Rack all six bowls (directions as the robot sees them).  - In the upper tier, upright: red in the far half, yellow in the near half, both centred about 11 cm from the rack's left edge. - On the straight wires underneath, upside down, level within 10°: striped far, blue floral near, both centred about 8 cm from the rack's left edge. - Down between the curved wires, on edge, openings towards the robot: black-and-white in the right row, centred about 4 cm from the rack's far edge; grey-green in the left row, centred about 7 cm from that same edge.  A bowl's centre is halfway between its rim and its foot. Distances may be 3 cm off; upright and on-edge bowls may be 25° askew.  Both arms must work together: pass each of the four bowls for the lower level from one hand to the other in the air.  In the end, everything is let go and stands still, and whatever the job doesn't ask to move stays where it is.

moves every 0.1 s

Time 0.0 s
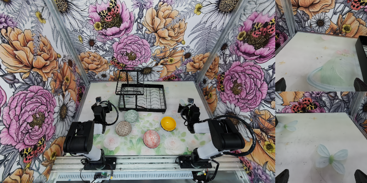C550 R598698380516535592599494486093 L430690382483525595598497518093

L508500496497503498500
L516501493495506496500
L531502486489511492487
L545503480485516489487
L557509475478518485472
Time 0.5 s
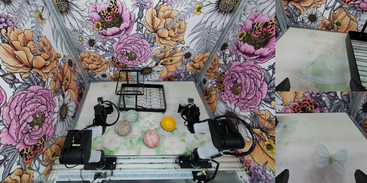C550 R598698380516535592599494486093 L438689378494533594599492509077

L561515472472518484479
L562519472466516484471
L561522470463513485481
L555524468461509488484
L549524467461505491493
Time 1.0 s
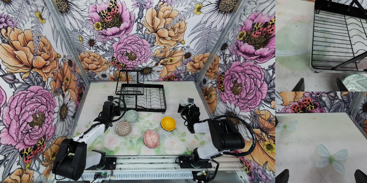C550 R598698380516535592599494486093 L463691370519562576597476495039

L535523472466502494500
L524520476471500497500
L511515481480498498500
L505508487488498499500
L502503492493499499500
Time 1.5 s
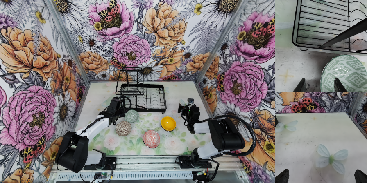C550 R598698380516535592599494486093 L470697363522579558596473501037

L503500495496500499500
L503497498
L504496499
L503496500
L503498500
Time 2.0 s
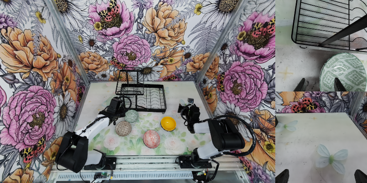C550 R598698380516535592599494486093 L470696363522580556596472502037

hold
hold
hold
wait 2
R495498496499499501500 L502508501
R490497492497498502500 L505517501
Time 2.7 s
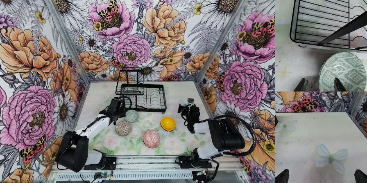C550 R598698379515536592599494486093 L471697363523580555596472502037

R480492484495495503500 L508528501501500500495
R470488477492493505500 L508537500501499500495
R462488469488491506495 L506536499501499500494
R459493463483491507494 L505530502502498500500
R457497459478490507484 L502516504504498500494
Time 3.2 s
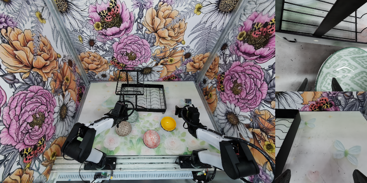C550 R583690370501542591600500499085 L475709362524582552596471501030

R457495458476490507487 L500509504504498500500
R456491456473490507480 L497505502504498501494
R455490453471490506486 L495506500502498501500
R453490449467490505478 L494508497501498502495
R453489445466490503485 L494508496
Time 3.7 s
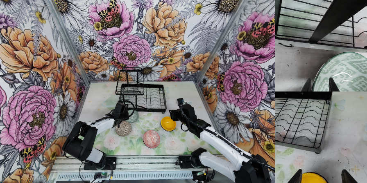C550 R562682356481564574598511516052 L476709364525580555595470500022

R454488442464492501477 L494508496500498502478
R455489441462493498485 L495508496500498501479
R459490442462495495491 L497506497500499501493
R464490444464497493500 L495505498
R474492451469500492500 L496505498
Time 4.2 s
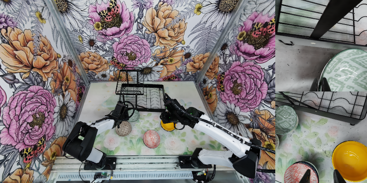C550 R539673338473587541595518524032 L476710363525579556595470500006

R482493457474501491500 L496505498
R495497470482502492500 L496494498
R503499479488502494500 L496484498
R508501487493502496500 L499473497505500502496
R506499491495502497500 L502463498511502503497
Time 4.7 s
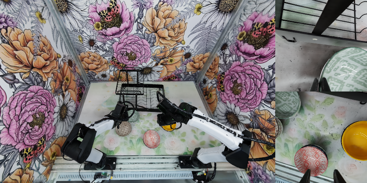C550 R536672331478594526597517520032 L476708361523580556596472500005

R504498494497501498500 L510455501521505502497
R503497495 L516453502528508501497
R501497496 L520454501534509501497
R500499497 L525449503539509501497
L531440505545509499497
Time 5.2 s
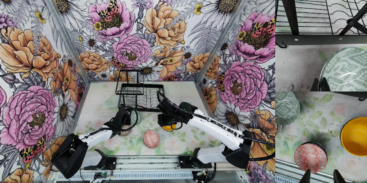C550 R536672329480595524597516519032 L482700356528564571596480481005

L535431506549508497497
L539427504550506495497
L541423502550504493497
L543423498547502492497
L542425495544500492497
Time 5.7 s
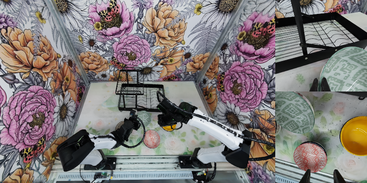C550 R537672329480595524597515519032 L500690352540530587591499459005

L534429494537497491497
L526433495531496491497
L512440501523494489497
L505446506517494488497
L501455507512495488497
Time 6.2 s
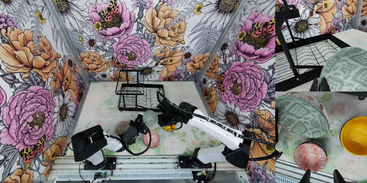C550 R536672329480595524597515519032 L508681349540509591591511460005

L502463506509497489497
L503468504508499490497
L504469504507499490497
L504473503506500491497
L502481502504500493497
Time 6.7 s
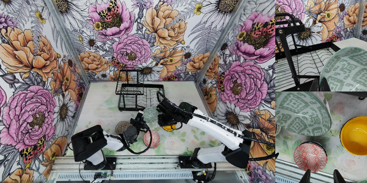C550 R536672329480595524597515519032 L508674351538500592592507462005

L500490500502500496497
L500496500
hold
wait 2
R500501505499499500500
R500503509
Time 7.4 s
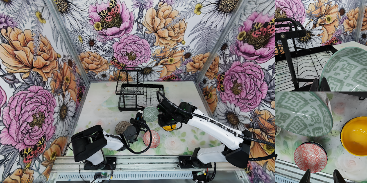C550 R536672329480595524597515519032 L509672351538498593592505462005

R500506521498497502500
R499507530498496503500
R499504526498495503500
R495503522499494503500
R493502518500494504500
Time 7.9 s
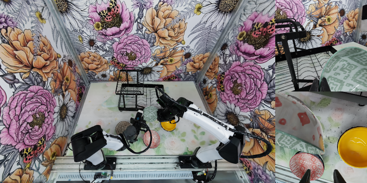C550 R537676338480596520597516520032 L508672351538498593592505462005

R495502519500495504500 L500502500
R496502516500496503500
R495501513500496503500
R494501511501497502500
R495502510501498502500
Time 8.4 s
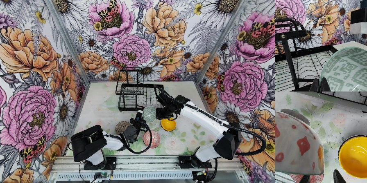C550 R535679342478596518596518523032 L508672351538498593593505462005

R496502510
R497502509
R497502509
R498503508
R499502506500499501493
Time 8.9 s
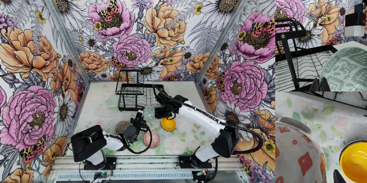C550 R534681344477595519596518523031 L508672351538498593593506462005

R500500505500499501493
R500500503
R500499503
R501499503
R501499502
R500499502
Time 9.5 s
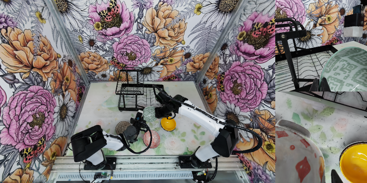C550 R534681345477595519595519524026 L508672351538498593593506462005

hold
hold
hold
hold
R500499500500500500482
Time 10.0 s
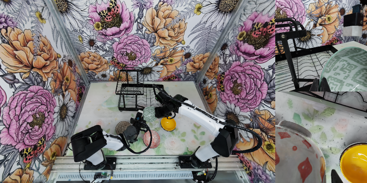C550 R534681345476595519595519524021 L508672351538498593593506462005

R501500500500500500482
R501500500500500500491
hold
hold
hold
R500500499500500500493
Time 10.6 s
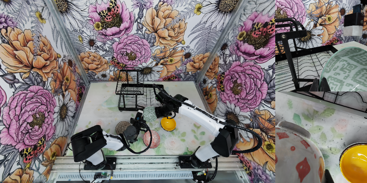C550 R534680346476595519595520524007 L508672351537498593593505463005

R500500499500500500493
R500500499500499500494
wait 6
L500501500500501501514
hold
hold
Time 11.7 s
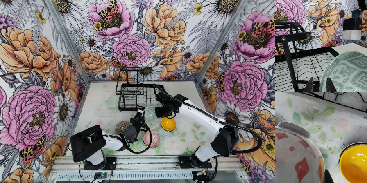C550 R534681345476595518595519525006 L509670351538496592592504462017

L500506499499500502491
L500509500498500503490
L499509500498499503495
L497509501498498503500
L497509501498498503500
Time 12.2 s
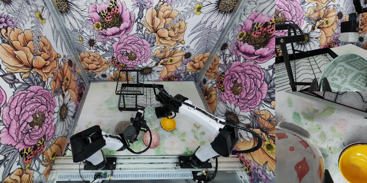C550 R534681345476595518595519525006 L509670350540496592592503460007

L497509501498498503500
L498509501499498503514
L498508501499498503514
L498507501499499503509
L499503500
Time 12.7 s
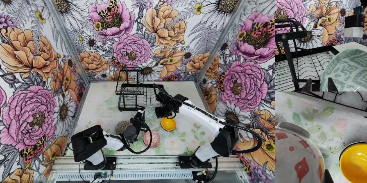C550 R534681345476595518595520523006 L508672351537498593593505463020

hold
hold
R500500501 L500500496500501500507
R500501501 L499500494500501500507
R499504515505501498494 L491500479
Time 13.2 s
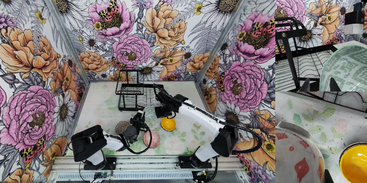C550 R534680346475595519595520524006 L508673350538499593593506463026

R498507528509501497494 L485499464
R497511550514502495494 L479499464498502497500
R497513567519502494494 L475500475495501496500
R497510581524503495494 L473506490491501497500
R495501590529503498494 L474513496487502497500
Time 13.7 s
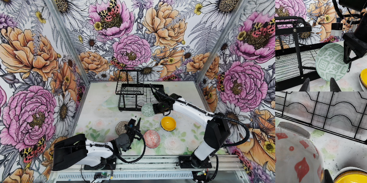C550 R534689362483593532597510523006 L499671339541500591591500459026

R491492596532502501494 L476520498484503499500
R488487599534502502494 L477526498481504501500
R484485600534502503494 L478530497478505502500
R482483599534501504494 L477535496475504503500
R480481595532501505494 L475538495470503504500
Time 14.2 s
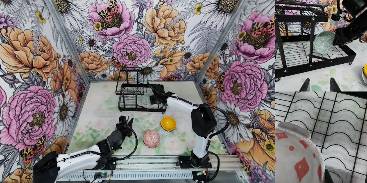C550 R531695393484580558597503523006 L487675339541515590591488461026

R480477590532501505494 L475536494467502504500
R481474580529501506494 L472531494464498503507
R482471571527500506494 L470530492461496502507
R487470554522500505494 L466532489458494502506
R491470540518501505494 L465531487457492501500
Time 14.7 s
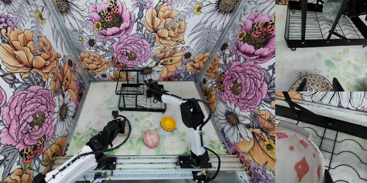C550 R526697415482566573597500524006 L473684340531551580595477478033

R495470527514502504494 L467529484458492500500
R496472522512502504494 L470528482459492499500
R497474519510502503494 L474523482464493497500
R497476518510502503494 L477518483469493496500
R497477517509502503494 L485511486477496495500
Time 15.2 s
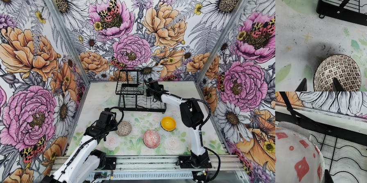C550 R525695417481563575597500524006 L458694337519583553596474507034

R497478517509502503494 L491505488484499496500
R498480514508501503494 L499499492491502497500
R499485510506501502494 L502496495496503498500
R501493505503501501494 L504492498499502498500
R501497502 L503492500
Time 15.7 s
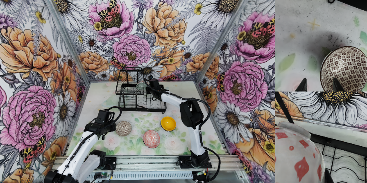C550 R524690421481557580597500523006 L456697334520588542596473511034

L502492501
L502492502
L502493502
L501496501
hold
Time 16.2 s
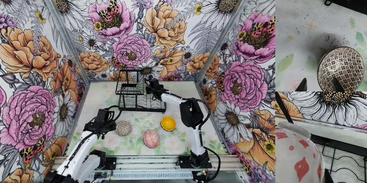C550 R524689421481556580597500523006 L457695334522588543595472510034

hold
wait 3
R499504501501500499494 L501508501
R499507503503500499494 L503517501
R497515507507501496494 L506528502
R496522511512502495494 L507539501
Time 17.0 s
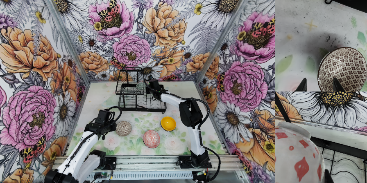C550 R524690423482553583597498522006 L458699334522588543595471509034

R496529510512502494494 L509538501500500500495
R498534508511502493494 L508532504501499500495
R496533502508501495494 L506521506503498500494
R494528499506500497494 L504513506504497500500
R494522494504499499494 L502507504504497500495
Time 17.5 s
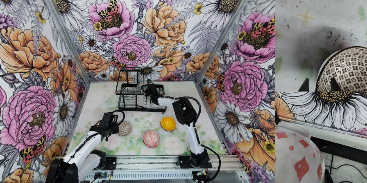C550 R524702428487546588598490520006 L461708335523588541595471508027

R495520491503499500494 L499507501502497500500
R496519487 L498508499500498500494
R496520485 L498508497
R495520484498500499494 L498508497499498501483
R496519485496500499494 L498507497499498501485
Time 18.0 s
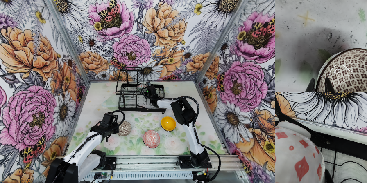C550 R523705426487543589597490520006 L461709335523588542595471509010

R497517486492500500494 L499504499500499501488
R499517486489500500494 L499503499500499501495
R500517487486500500494 L498503498499500501495
R500514488484500499494 L497504497
R500511489486500499494 L497498496
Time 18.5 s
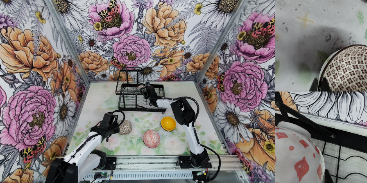C550 R522707424487551585597491520006 L461709336523587544595470509006

R499509489488499500494 L497491496
R500509489491499500494 L497482496
R499509490492499500494 L497473497
R499508490493499500508 L499475499
R499508490494499500500 L502477504
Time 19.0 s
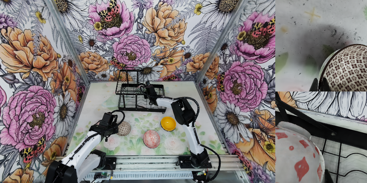C550 R522707424487555583598493520006 L459707333519590539596475512005

R500508491495498500514 L505480507504501497496
R500507492495498499510 L506480509505501497496
R501506493496499499505 L507479512506501496496
R502503495 L508479512507501496496
R502499497 L508481512507501496496
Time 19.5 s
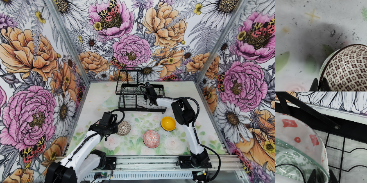C550 R522710422486559580597494522017 L459704333519590540596474512005

R501498498 L505488508505501497496
R501498499 L504494504502501498496
R501499499501500500507 L503498502
R502501499501500499507 L503498502
R502501500 L503499502
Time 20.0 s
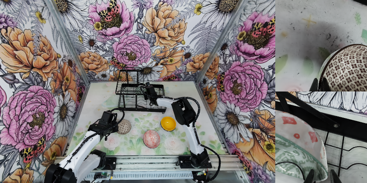C550 R523710421486559579597494522023 L460702334520588542596473511005

L502499502
R499497503 L501499502
R499497502
R500494499
R502491496
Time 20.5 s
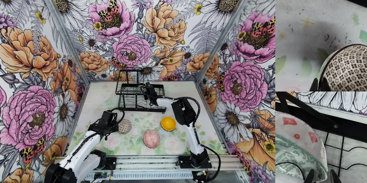C550 R523709421486559580597494522023 L460702335521588542595472510005

R504480486
R506470479
R506467468497500500500
R505471460493499500500
R507482447486498500500 L501499500501500500496
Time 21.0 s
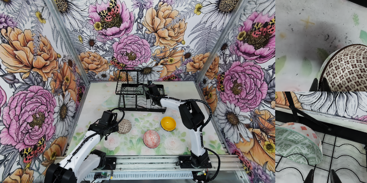C550 R525695412485557581597495522023 L460702335521588542595472510005

R510492436480498500500 L503498501503501500496
R512497425475498500500 L509491505509504501496
R511498418473497501500 L515485508515506502496
R511498413472498501500 L522477513522507503496
R512499411471498501500 L526474516527507503496
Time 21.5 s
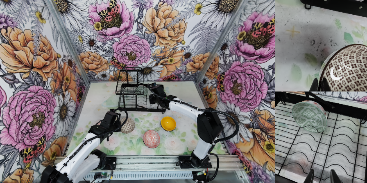C550 R528683386480571568597504525023 L468696337527581552596471495005

R513501409471499500506 L532472519531507502496
R515502408470500499506 L535471521535506501496
R516503407470501498505 L539468523537504499496
R517502407470501497500 L542463526539503498496
R519503409470501495500 L545460527540501498496
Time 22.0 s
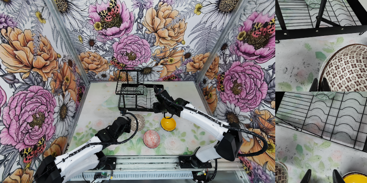C550 R531673356474583549596515525030 L487687341538558572592479468005

R520502411470502494500 L546457526541499498496
R519503421473502493500 L545456523540498499496
R517499431476502493500 L542454521539496500496
R514499453482502494500 L530456518534494500496
R511501470487503495500 L522456515529493500496
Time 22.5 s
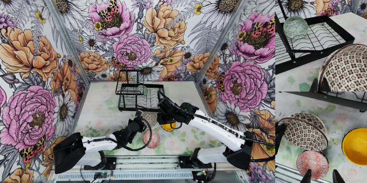C550 R535670332476592531596518522030 L507683346542532585589502455005

R508505482490502495500 L509457512522492496496
R505506487492501496500 L502461510516493494496
R503505490493500496500 L495471507510493493496
R502504491494500497500 L494480505507494495496
R502504491494500497500 L494484504505495496496
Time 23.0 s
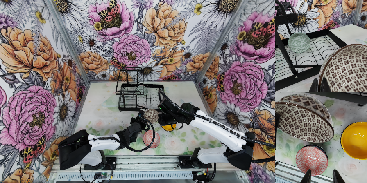C550 R536670330477593528596518520030 L509676349539520590591507459005

R502504492494500497500 L495486503504496496496
R502503493495500497500 L496488502503497496496
R501503496496500497500 L498491501503498496496
R500504498497500497500 L499493500502499497496
R500504499 L500496500
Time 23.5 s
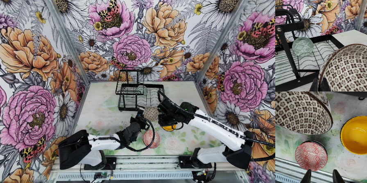C550 R537671328480595524597516519030 L508672350537515592592505462005

R500502500
hold
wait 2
R500501506501499501500
R499503510501498502500
R499506522501496503500
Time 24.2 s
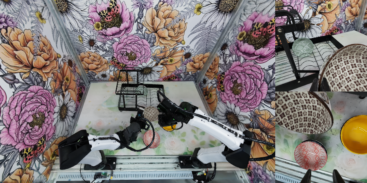C550 R537671329479595523597516519030 L508672350537515592592505462005

R499510532502494504500
R498510528502494503500
R495511525502492503500
R494511521502492503500
R495512521502493503500
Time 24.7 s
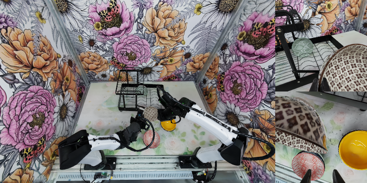C550 R537674339476594523595519523030 L509672350537515592592505462005

R496510518502495502500
R495510513502496502500
R495511510501497501500
R496512510
R497513510
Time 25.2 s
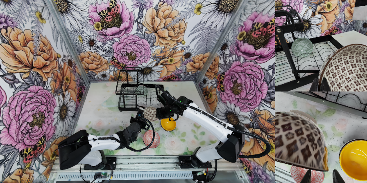C550 R535676343474594523594520527030 L509672350537515592592505462005

R498513509
R499512508
R499512508
R500511506500499501495
R501510504500499500495
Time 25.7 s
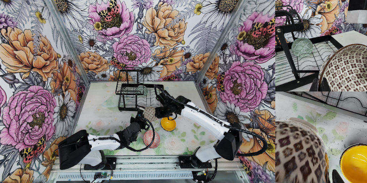C550 R534677345473593524594520527027 L509672350537515592592505462005

R502509502
R502509501
R503509501
R503509501
R502508501
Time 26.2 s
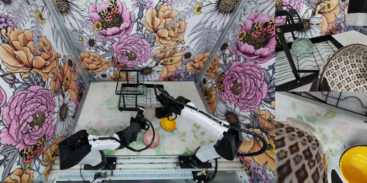C550 R534679345474594524594520527026 L509672349537515592592505462005

R501504502
hold
hold
hold
R500501499499500500482
